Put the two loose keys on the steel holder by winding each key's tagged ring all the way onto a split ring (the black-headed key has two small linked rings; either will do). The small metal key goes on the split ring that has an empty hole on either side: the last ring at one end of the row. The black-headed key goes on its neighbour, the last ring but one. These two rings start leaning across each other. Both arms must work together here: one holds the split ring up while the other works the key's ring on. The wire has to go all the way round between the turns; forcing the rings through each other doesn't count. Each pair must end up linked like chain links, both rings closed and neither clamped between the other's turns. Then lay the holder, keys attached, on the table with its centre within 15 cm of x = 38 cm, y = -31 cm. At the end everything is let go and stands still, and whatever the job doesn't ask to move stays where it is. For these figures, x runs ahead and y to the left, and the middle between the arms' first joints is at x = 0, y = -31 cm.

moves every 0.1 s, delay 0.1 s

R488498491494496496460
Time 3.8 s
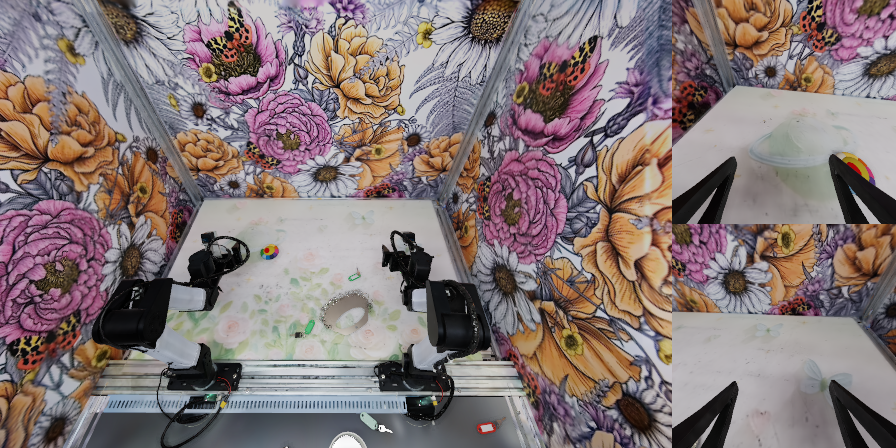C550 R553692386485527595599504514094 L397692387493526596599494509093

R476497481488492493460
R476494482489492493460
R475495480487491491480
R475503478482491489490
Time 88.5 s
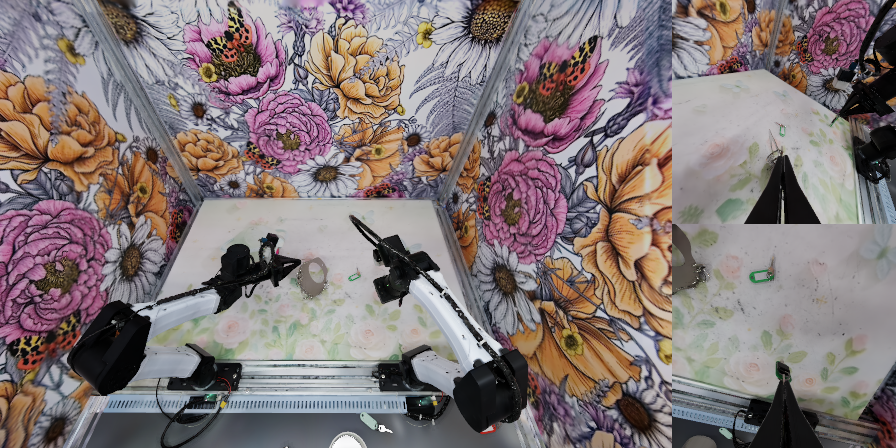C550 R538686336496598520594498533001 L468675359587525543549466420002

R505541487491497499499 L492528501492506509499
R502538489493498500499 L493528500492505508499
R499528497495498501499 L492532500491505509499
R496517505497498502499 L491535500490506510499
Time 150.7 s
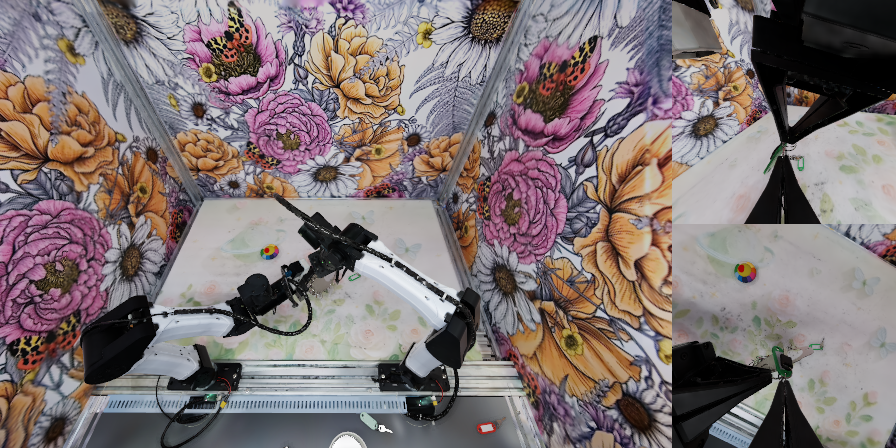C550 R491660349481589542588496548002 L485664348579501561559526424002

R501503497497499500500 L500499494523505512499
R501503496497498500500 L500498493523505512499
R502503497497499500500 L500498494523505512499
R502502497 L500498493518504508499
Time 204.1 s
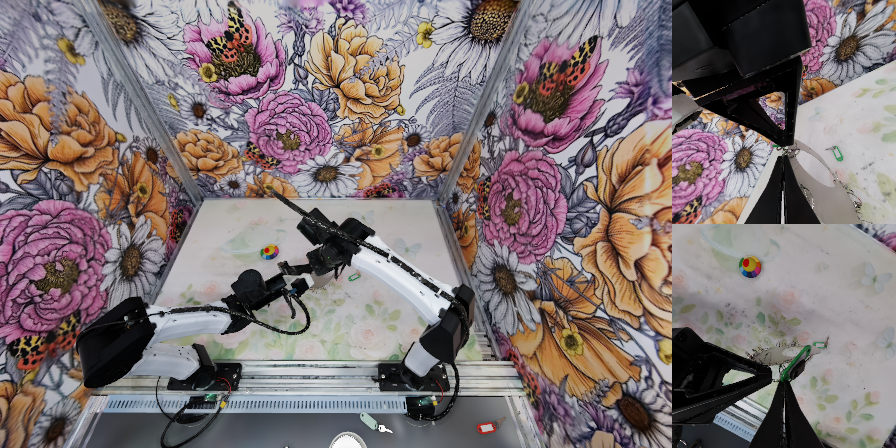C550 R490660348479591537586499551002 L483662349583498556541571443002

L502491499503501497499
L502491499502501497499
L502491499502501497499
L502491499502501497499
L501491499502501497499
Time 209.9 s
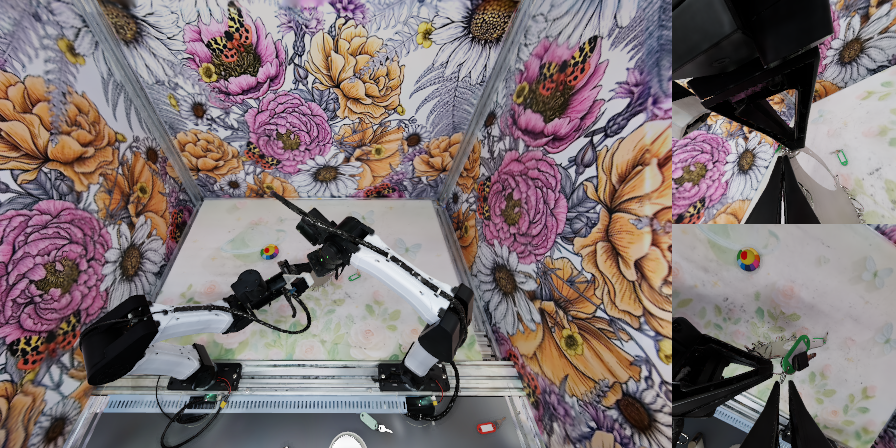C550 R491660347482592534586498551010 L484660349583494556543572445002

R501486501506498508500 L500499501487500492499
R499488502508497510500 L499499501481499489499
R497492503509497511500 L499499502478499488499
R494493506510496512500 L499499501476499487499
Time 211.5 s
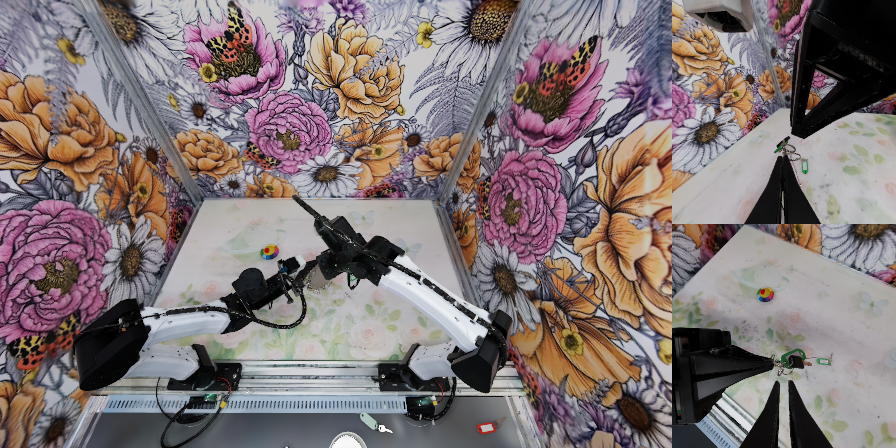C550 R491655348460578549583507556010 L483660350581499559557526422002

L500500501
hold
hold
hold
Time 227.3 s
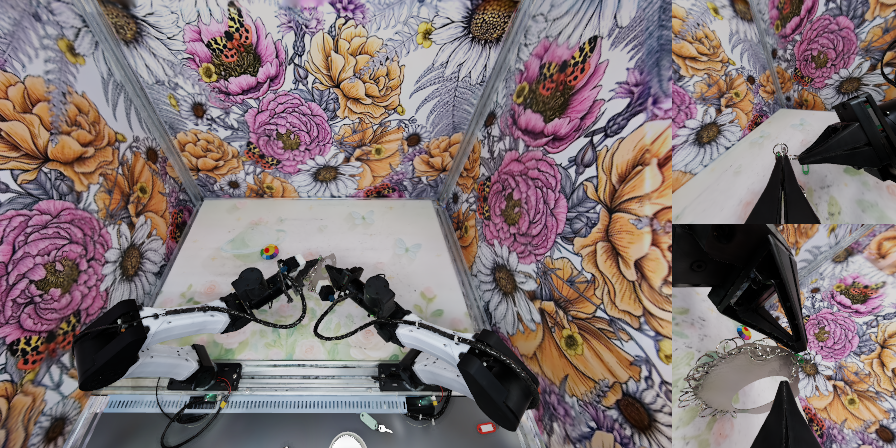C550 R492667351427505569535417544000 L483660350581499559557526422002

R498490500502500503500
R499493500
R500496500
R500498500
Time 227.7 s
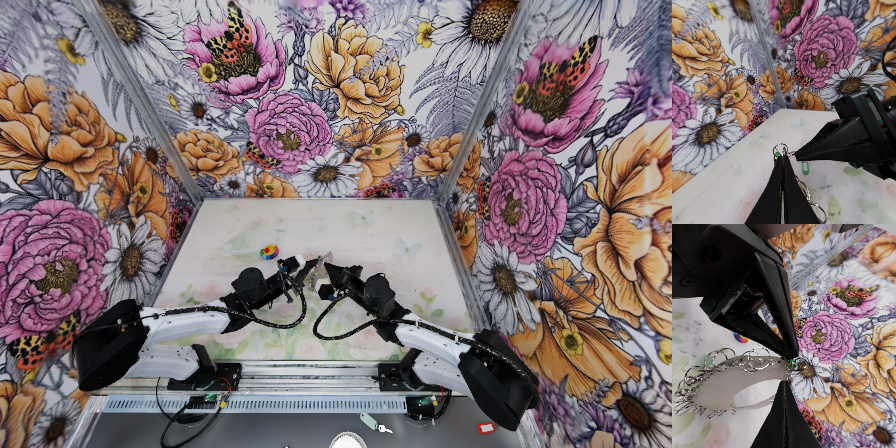C550 R491665351427503569537417542000 L483660350581499559557526422002

hold
hold
hold
hold
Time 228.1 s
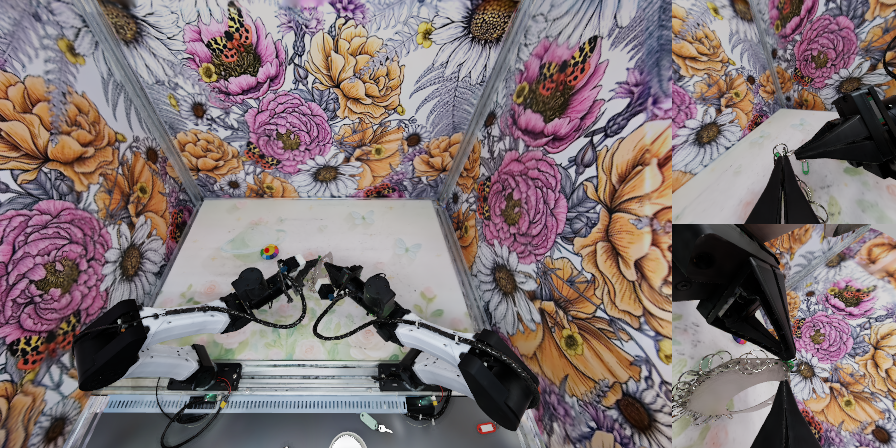C550 R491664351427502569538418542000 L483660350581499559557526422002

hold
hold
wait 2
R502501499499500499514
R503500498499500499512
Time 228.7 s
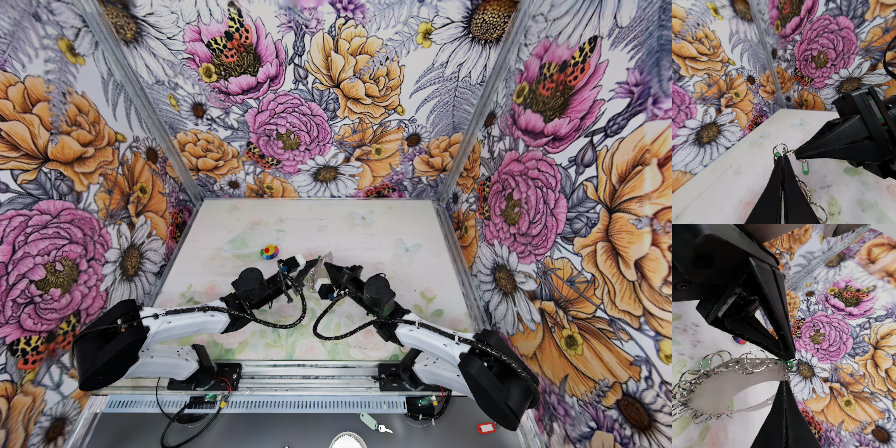C550 R491664351427502569538418542001 L483660350581499559557526422002

R505498500496497496509
R507495502493493492500
R504497502494493493500
R500504498495494494500
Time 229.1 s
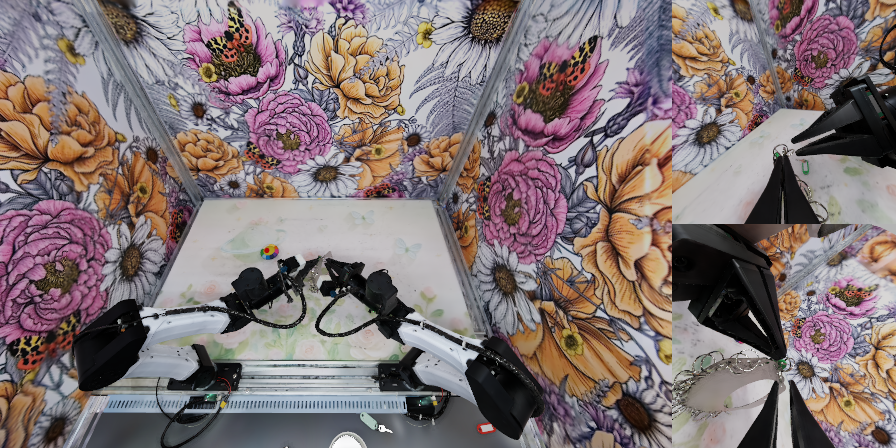C550 R493661353427504568537418544012 L483660350581499559557526422002

R495517495495494494500
R494517497495496494500
R493513500497497495500
R493509501498498496500
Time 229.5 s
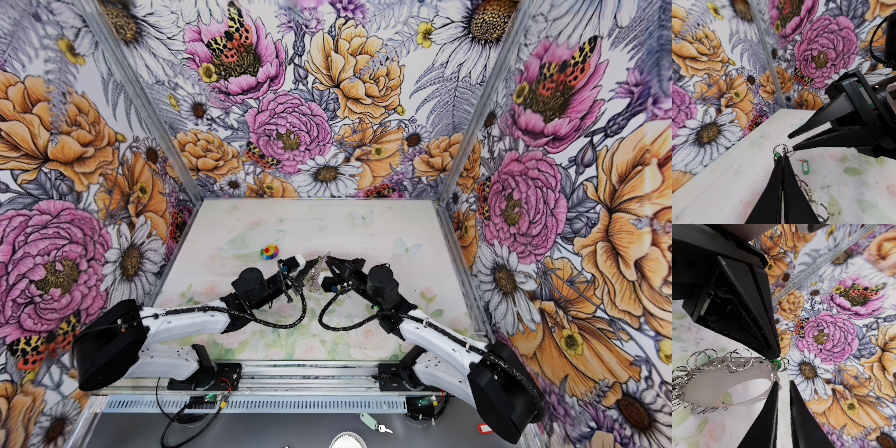C550 R492662353425508566533419548012 L483660350581499559557526422002

R495505500499498497500
R497503499
R499503499
R499503499
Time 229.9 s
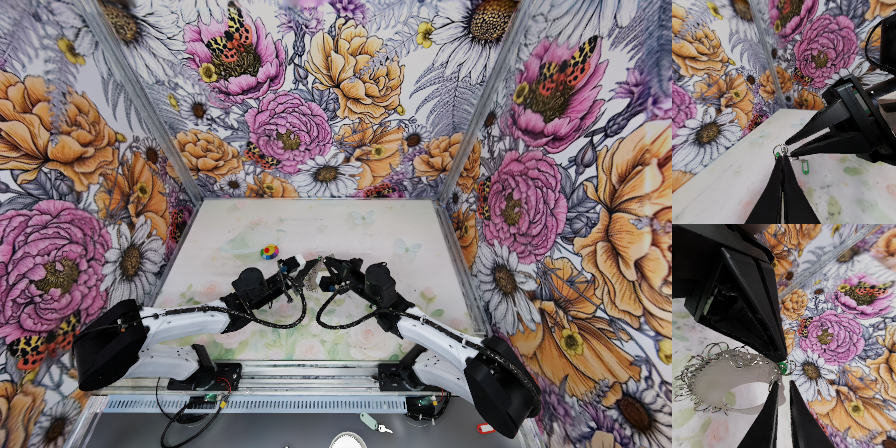C550 R491663354425510565532419549012 L483660350581499559557526422002

R499503499
R499503499
R499503499
R499502499
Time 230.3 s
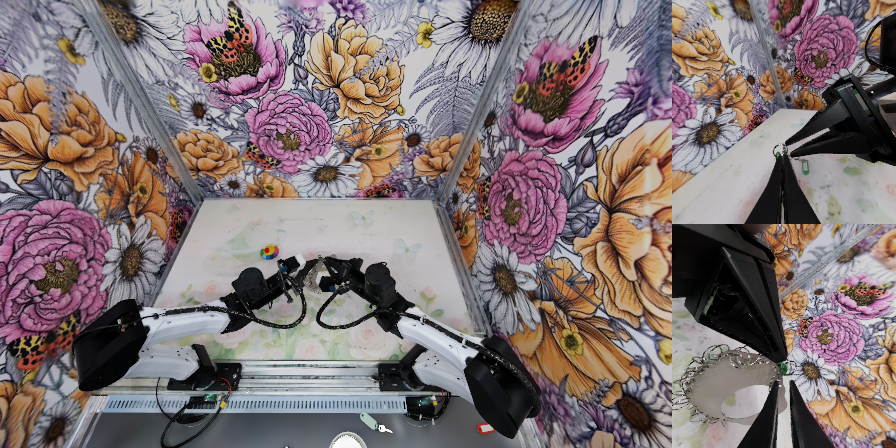C550 R491663354425510565531419549012 L483660350581499559557526422002

R499502499
hold
hold
hold
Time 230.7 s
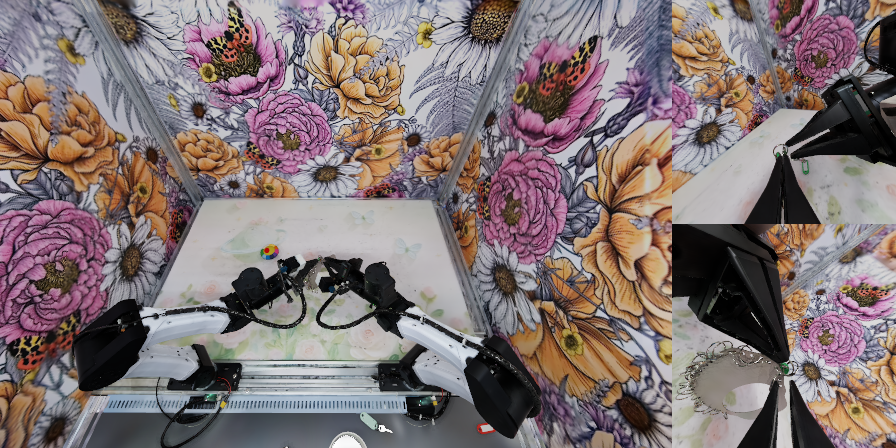C550 R491663353425511565530418549012 L483660350581499559557526422002

hold
R503501497
R506500495
R508500493
R508500491
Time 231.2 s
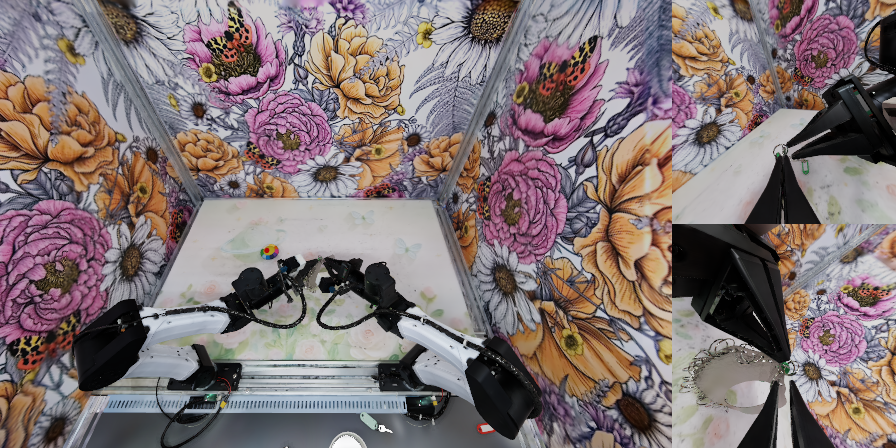C550 R491663353424511564530418549012 L483660350581499559557526422002

R507505493504503504500
R505511494506508507500
R503514494508511510500
R503505496511513513500
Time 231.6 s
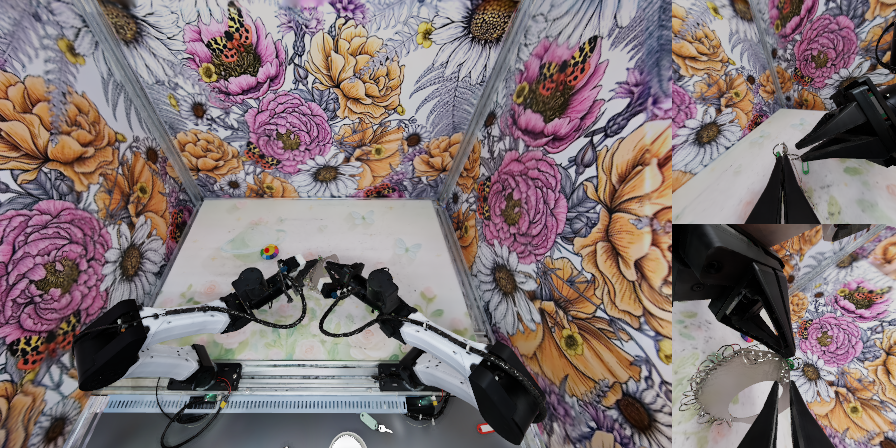C550 R491666350424509564531417547012 L483660350581499559557526422002

R507492502511513513500
R511483505509511512500
R511478506507509511500
R508485506505506508500
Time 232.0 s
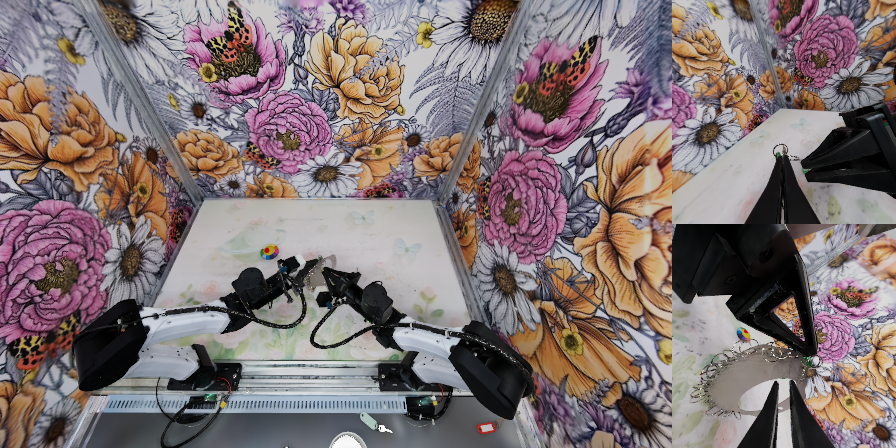C550 R490668349428500570538416539012 L483660350581499559557526422002

R504493506502504505500
R501496506501503504500
R501495506501503504500
R501491505501503505500
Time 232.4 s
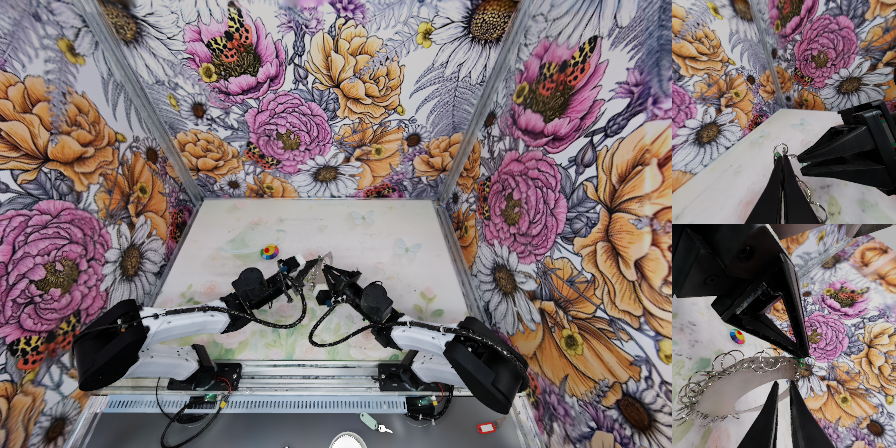C550 R490668350429498571540416537012 L483660350581499559557526422002

R503489504502503505500
R504489503502503505500
R504490503501503505500
R504491503501503504500
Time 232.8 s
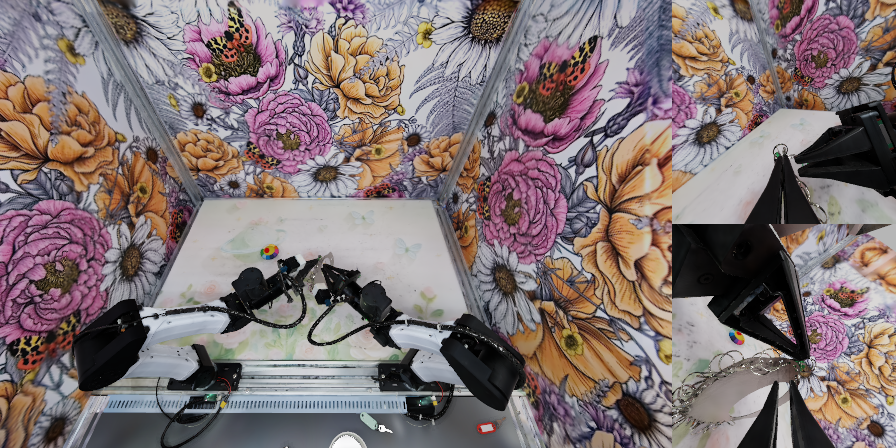C550 R489667351430497571541416537012 L483660350581499559557526422002

R504492503501503504500
R504493502501503504500
R503494501501502503500
R502497501
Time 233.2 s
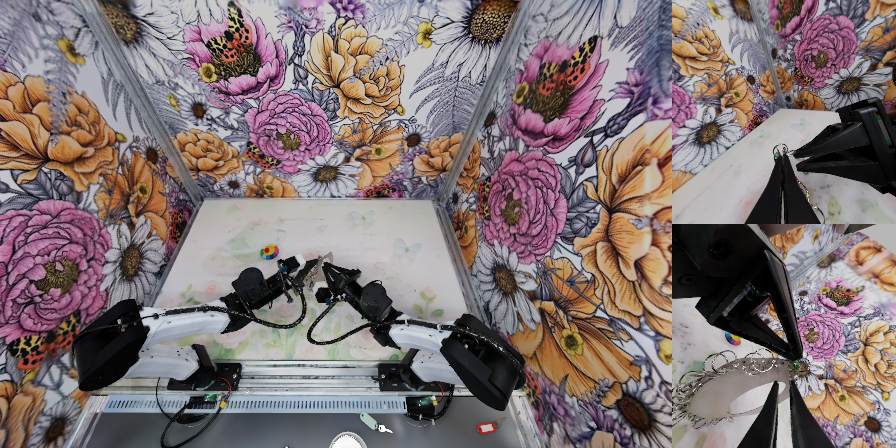C550 R490666351431495572544417535012 L483660350581499559557526422002

hold
hold
hold
hold
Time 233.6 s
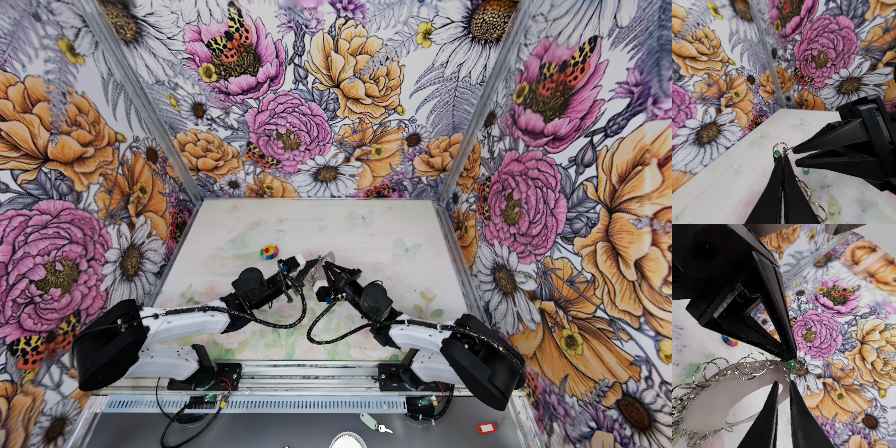C550 R491665351432493573545418535012 L483660350581499559557526422002

hold
hold
hold
hold
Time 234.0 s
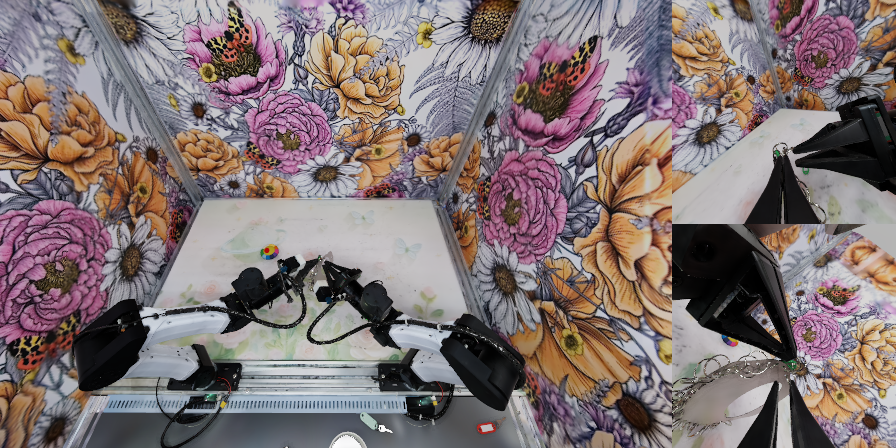C550 R491665351432493573545418535012 L483660350581499559557526422002

hold
hold
hold
hold
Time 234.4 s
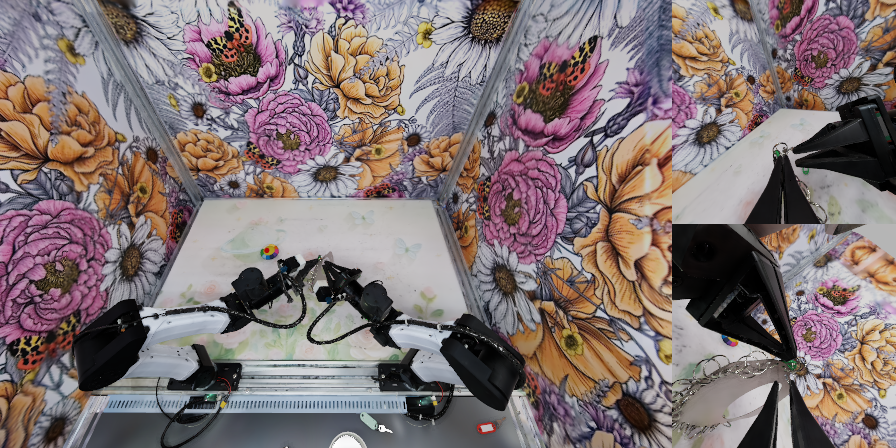C550 R491665351432493573545418535012 L483660350581499559557526422002

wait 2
R502501497
R503502496
R505502494
R506503493
R506504493499500499509
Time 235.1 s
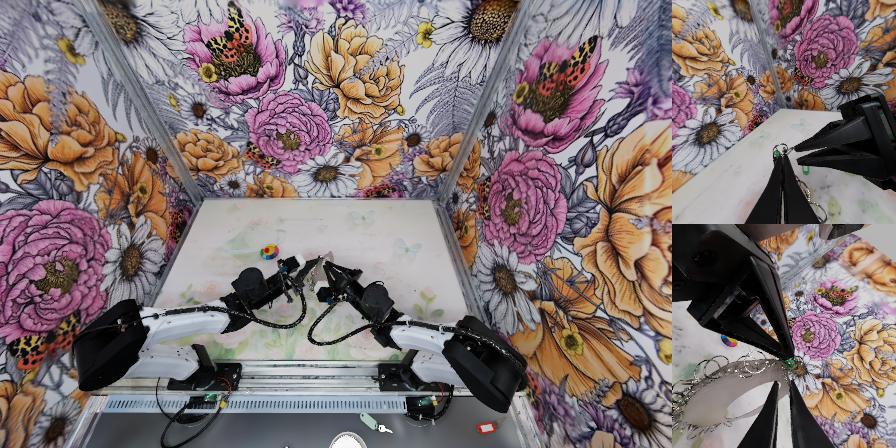C550 R491664351432492573546418534012 L483660350581499559557526422002

R505506494498500498509
R503508496498500498505
R502509498498500498500
R501510499498500497500
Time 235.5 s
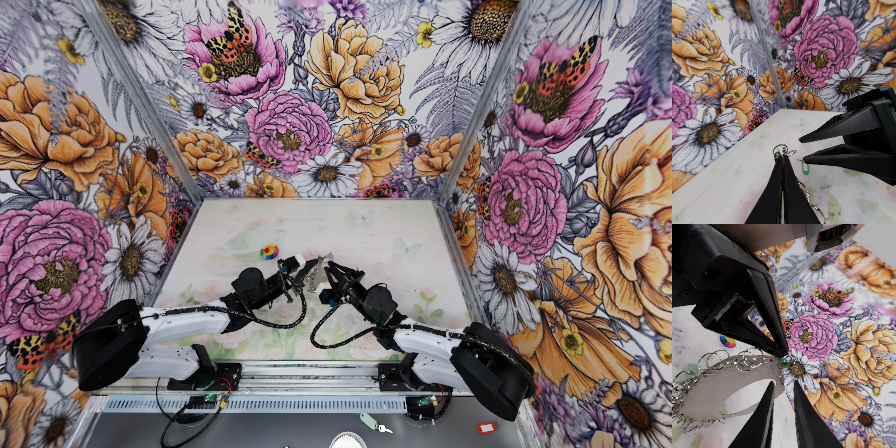C550 R493663349432491573547418533020 L483660350581499559557526422002

R501509499498500498500
R501508499
R501507499
R500505499
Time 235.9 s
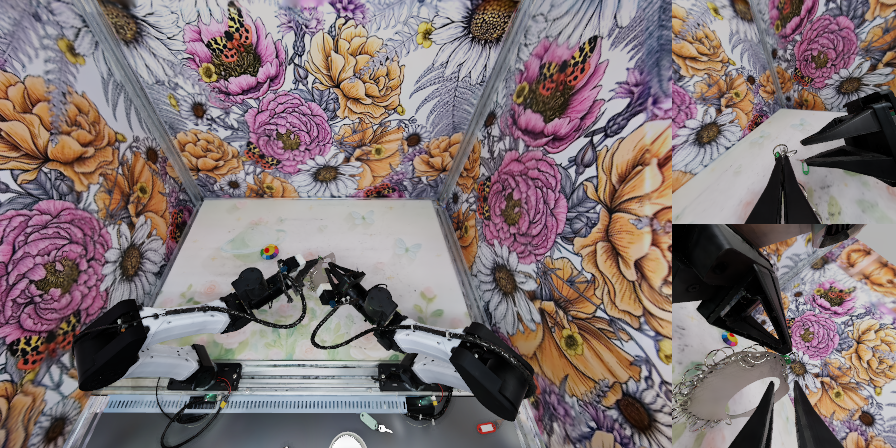C550 R493665349432492573546418534020 L483660350581499559557526422002

R500503500
hold
hold
hold
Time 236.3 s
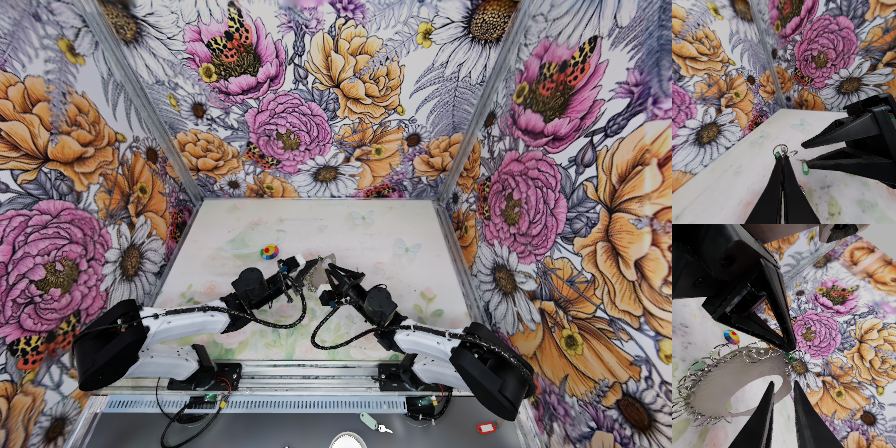C550 R493666349432493573545418535020 L483660350581499559557526422002

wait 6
R501495501
R502492502
R500491503
R497490504
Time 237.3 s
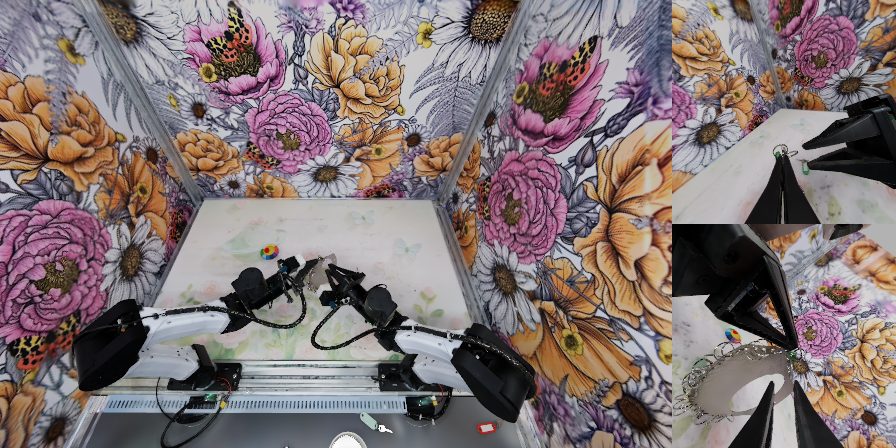C550 R493666349432495573544418535020 L483660350581499559557526422002

R495490506
R493489508
R493488508
R494487507
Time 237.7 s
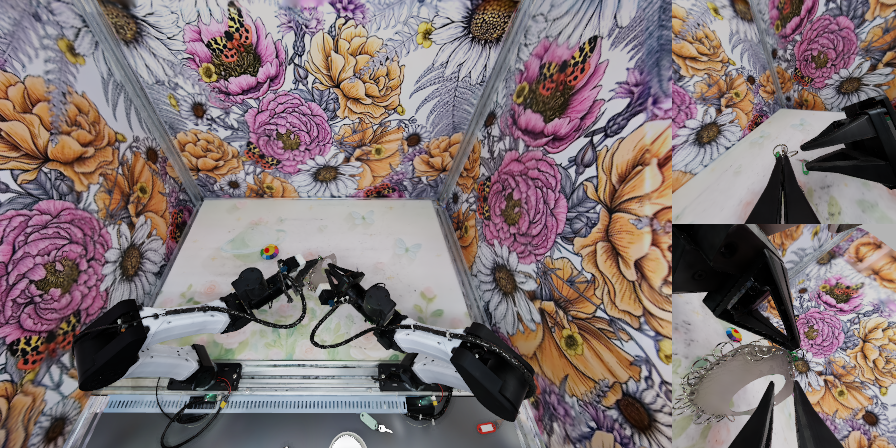C550 R492667350432497573543418536020 L483660350581499559557526422002

R496485505503499503500
R497485504503499503500
R497485503503499503500
R497484503503499503500
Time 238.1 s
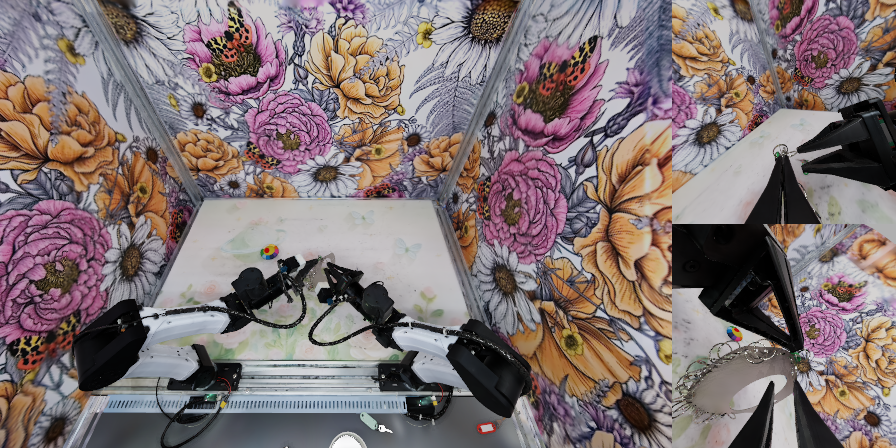C550 R492667351432498573543417537020 L483660350581499559557526422002

R497485503503499503500
R497487502503499503500
R498493500
R499497500
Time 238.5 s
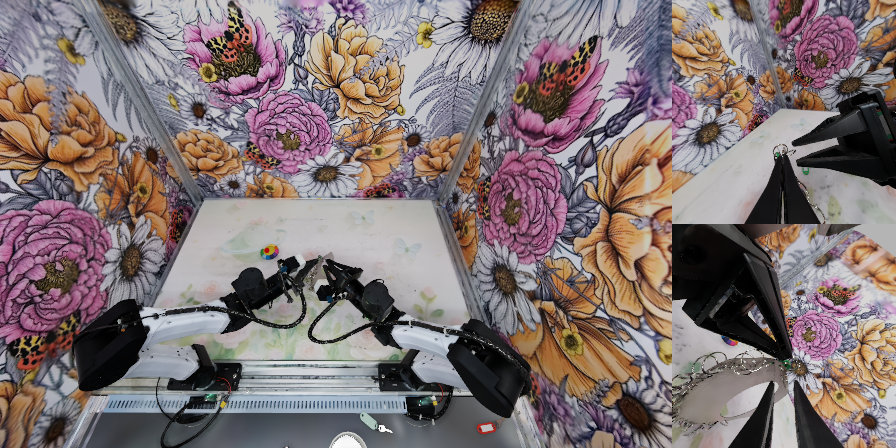C550 R491664352432494573545418535020 L483660350581499559557526422002

hold
hold
hold
hold
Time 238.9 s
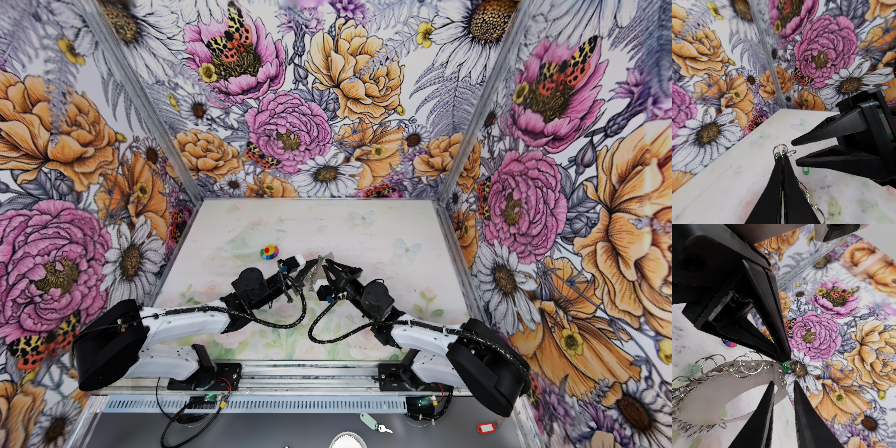C550 R491663351431493573545418535020 L483660350581499559557526422002

hold
hold
R499500501
R498500502
R499501502
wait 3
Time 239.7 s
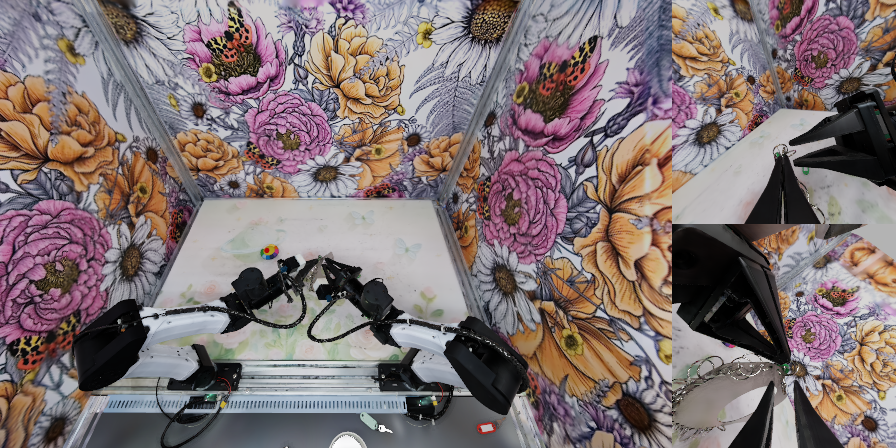C550 R491663352432493573545418535020 L483660350581499559557526422002

R500501500499500500480
R500501500499500499480
R500501500499500499493
hold
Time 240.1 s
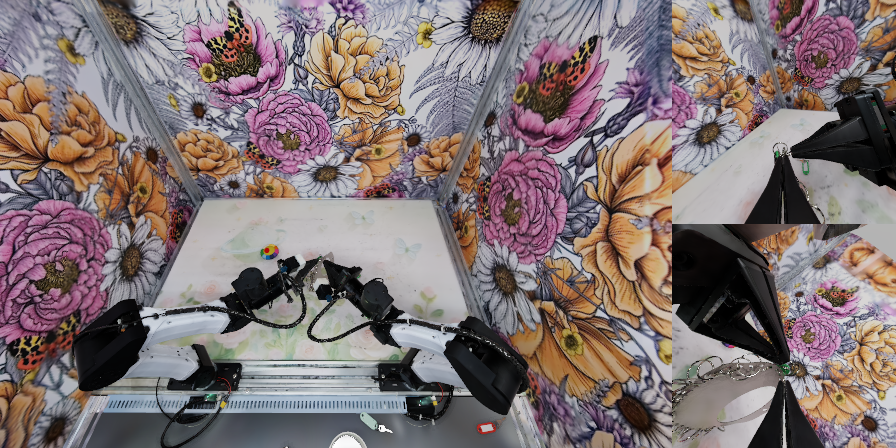C550 R490663352432493573545418535002 L483660350581499559557526422002

hold
hold
hold
hold
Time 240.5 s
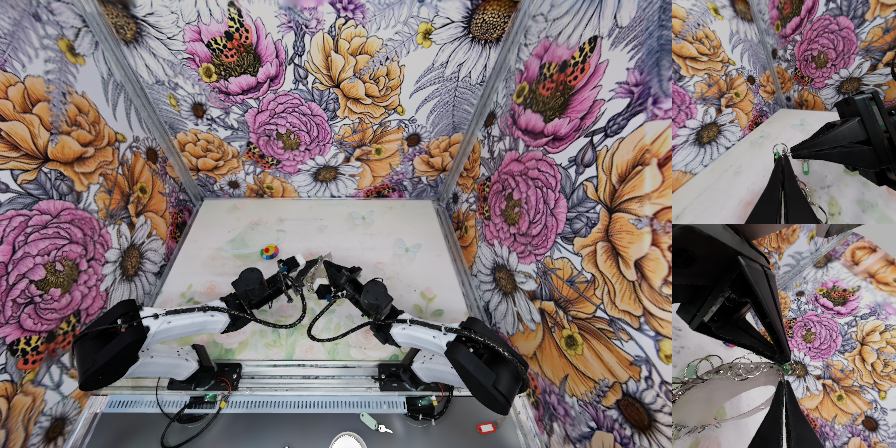C550 R490663352432494573545418535002 L483660350581499559557526422002

hold
hold
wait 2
L500500500500500500521
L500500500500500500521
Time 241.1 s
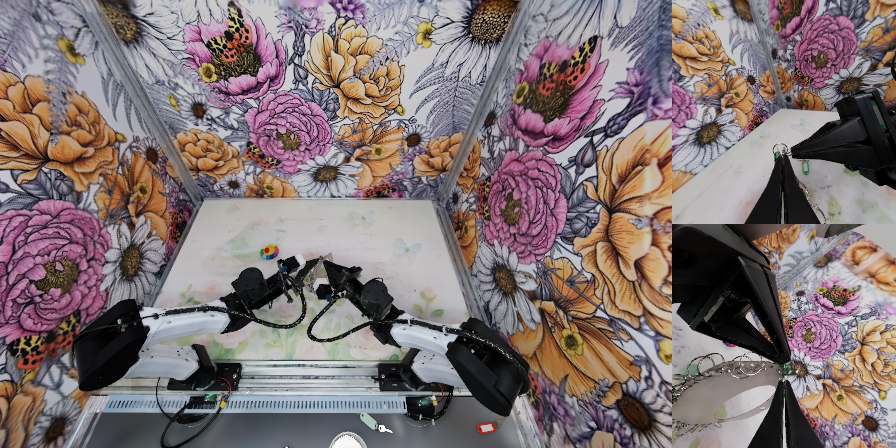C550 R491663352432494573544418535002 L483660350581499559557526422004

L500500500500500500516
R500496499 L500502500
R500494499502500502498 L500503500
R500494499502500502498 L500503500
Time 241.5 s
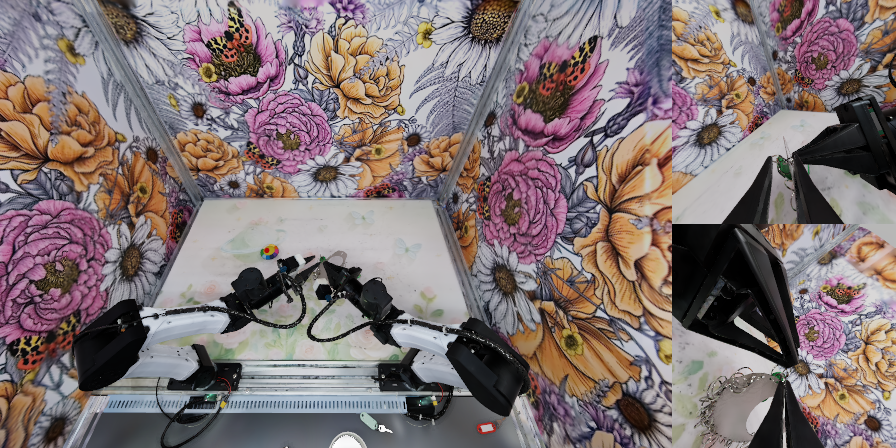C550 R490665352431497573543418537002 L483659350581498559557526423021

R500494499502500502498 L495501497
R500494499502500502498 L490500493
R499494500494498499498 L482498486
R498496501486497496498 L475502480498500503500
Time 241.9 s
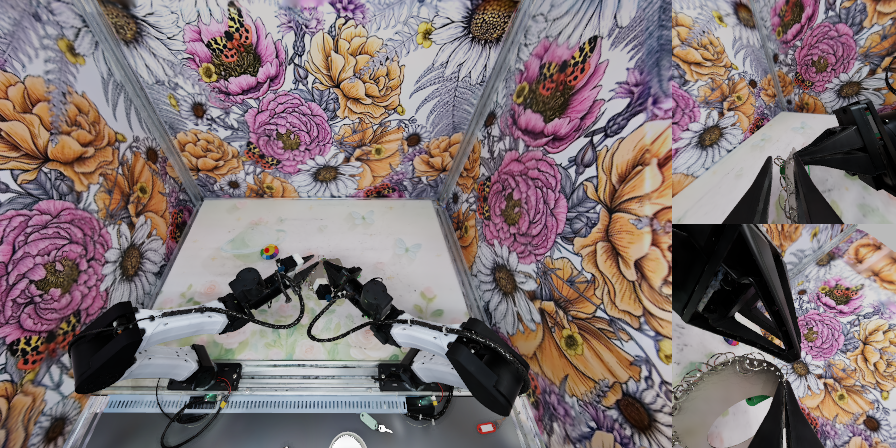C550 R491664352431496573544418536002 L482656349581495559558526423021

R497497503479496493498 L472508477496500504500
R496505504474495490498 L471513477495500506500
R496520503469494487498 L478521488496500508500
R496531500465493484498 L485528498497499510500
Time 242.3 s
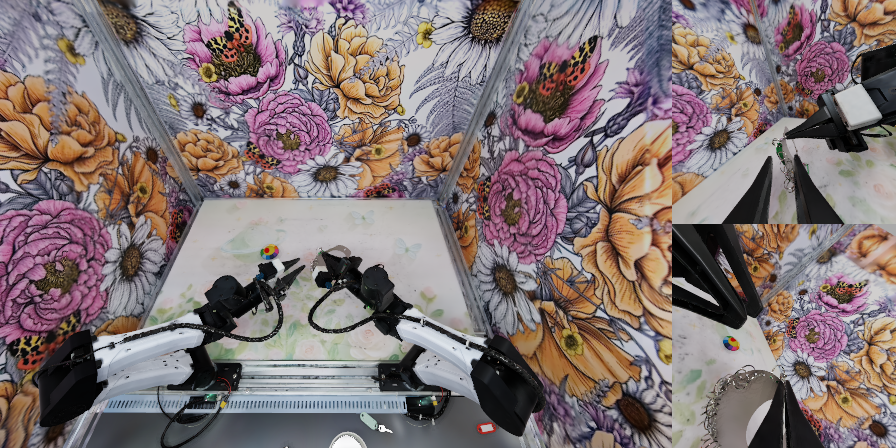C550 R490655354430504571543422546002 L473650341580490559559526424021

R497532497464493485498 L491533506497499512500
R497528496465494487498 L493532506499499513500
R496529496464498491498 L492526505501500512500
R497529496464501494498 L492523504502500511500
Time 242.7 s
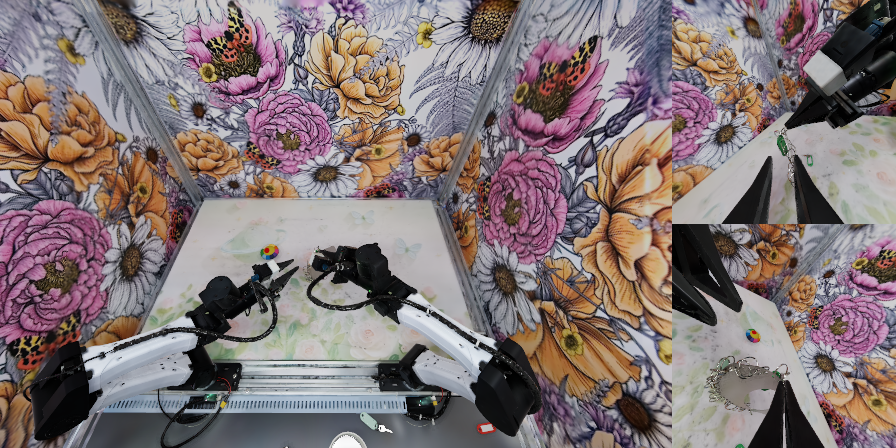C550 R488656356428531562533436570002 L469653343579495561559531425022

R497527496464504496498 L491522504502500510500
R498522497464506498498 L491521503502501510500
R498518497465507499498 L491521504502501509500
R499516497465507500498 L491520503503501509500
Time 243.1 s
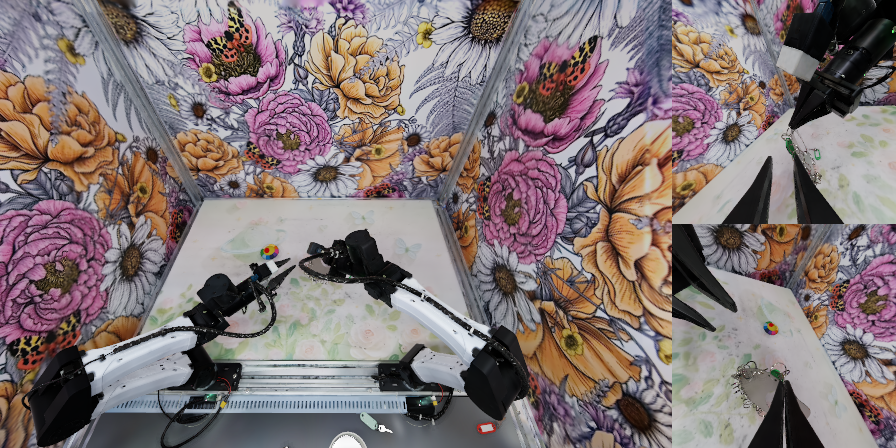C550 R486659357430546555536456582002 L466654345579496562558537428022

R499516497465507500498 L492520502503501509500
R499516496465507500498 L492519502503500509500
R499516495465507500498 L492516503503500509500
R499516494465507500498 L492516503503500508500
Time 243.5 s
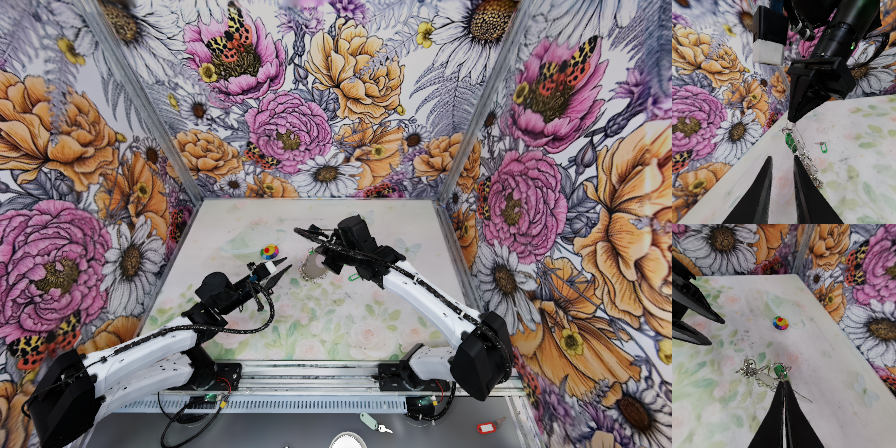C550 R484659359432558546543481588002 L463656347578498562557543430022

R499515493465509502498 L491518504503500509500
R498515492466511503498 L491519503503500509500
R498515491467513504498 L491519503503500509500
R498513492468514504498 L492518503503501508500
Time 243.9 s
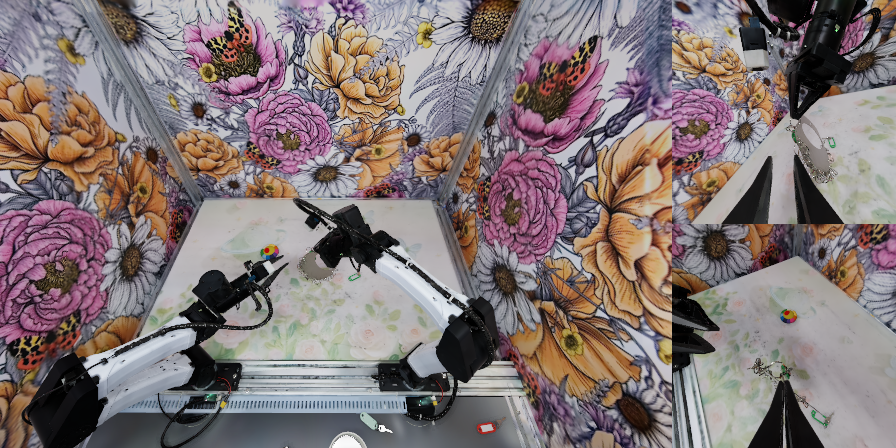C550 R483660360434565536552506585002 L461657349577498563556549433022

R498512494469515505498 L492517503503501508500
R499511496469515505498 L492517503503501508500
R499511496469516505498 L495516501502501506500
R498511496469516505498 L498515499500501505500
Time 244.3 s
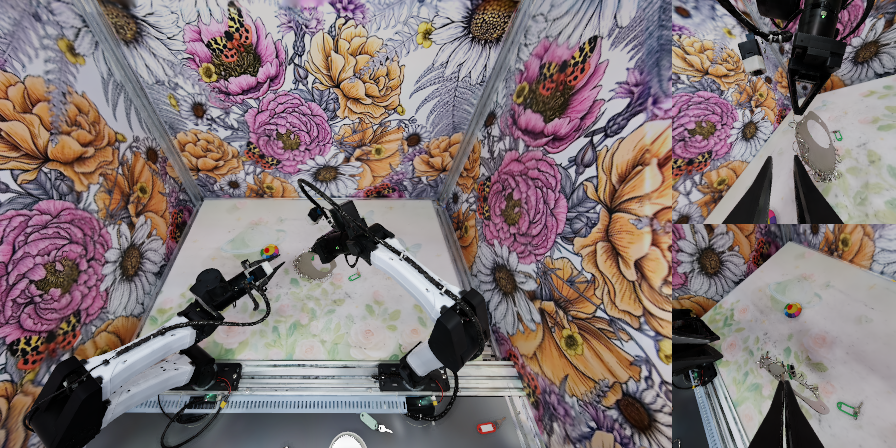C550 R481661361434569530564532570002 L457658351577499564554556437022

R497510495469515505498 L500514498499501504500
R497510495469515505498 L500513499499501503500
R497510495469515505498 L500513499498501503500
R497510495469515505498 L500513499498501503500
